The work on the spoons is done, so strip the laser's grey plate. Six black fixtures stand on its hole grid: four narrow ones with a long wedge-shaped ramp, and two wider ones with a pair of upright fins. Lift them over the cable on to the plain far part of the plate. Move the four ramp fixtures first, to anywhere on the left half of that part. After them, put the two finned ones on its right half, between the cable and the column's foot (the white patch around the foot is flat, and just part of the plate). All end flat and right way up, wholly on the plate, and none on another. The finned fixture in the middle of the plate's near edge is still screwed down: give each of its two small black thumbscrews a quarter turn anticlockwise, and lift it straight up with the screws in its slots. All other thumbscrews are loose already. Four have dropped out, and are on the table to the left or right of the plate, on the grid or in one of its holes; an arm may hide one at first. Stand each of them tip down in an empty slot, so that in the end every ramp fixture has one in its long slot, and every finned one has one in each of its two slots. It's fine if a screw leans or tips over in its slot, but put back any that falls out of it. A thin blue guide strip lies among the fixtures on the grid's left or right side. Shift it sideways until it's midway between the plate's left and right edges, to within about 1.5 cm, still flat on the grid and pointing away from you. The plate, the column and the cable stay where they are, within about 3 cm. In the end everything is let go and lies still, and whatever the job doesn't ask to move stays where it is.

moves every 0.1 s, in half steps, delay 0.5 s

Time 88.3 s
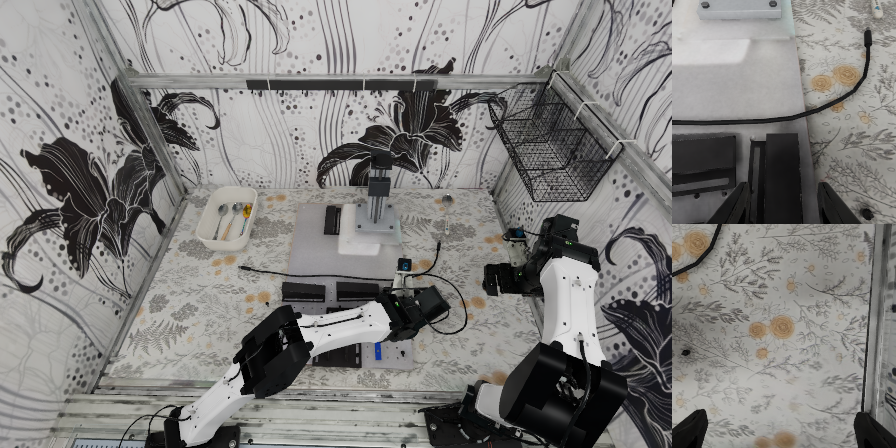C549 R597676350500594533600501496091 L540700360511564576599499486045

hold
hold
hold
hold
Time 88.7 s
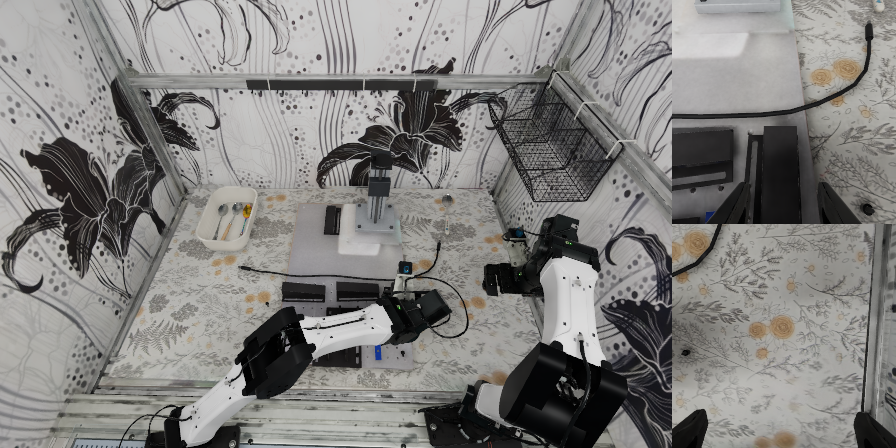C549 R597676350500594533600501496091 L540701360511565576599499487045

hold
L497504499
L497504499
hold
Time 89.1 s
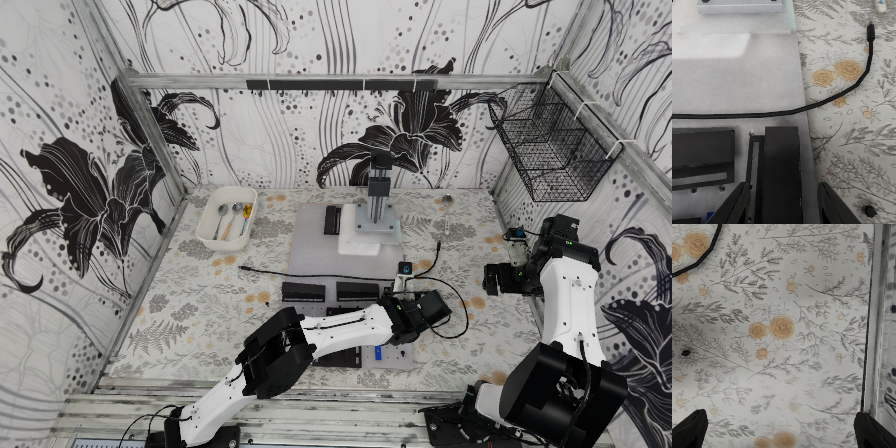C549 R597676351501594533600501496091 L540701360510564576599499487045

hold
hold
hold
L500506500
